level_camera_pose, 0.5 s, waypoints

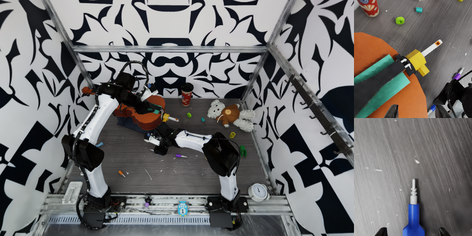R -104 839 423, -50 86 15, 28 -1 96, 45. L -127 610 536, 59 76 28, 51 -9 -85, 33. Camera 897, 1 79 61, 100 -1 0
R474710356450586515528499596045 L468653384559576528551491415033

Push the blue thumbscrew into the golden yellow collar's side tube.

R472718356452587514528500596044
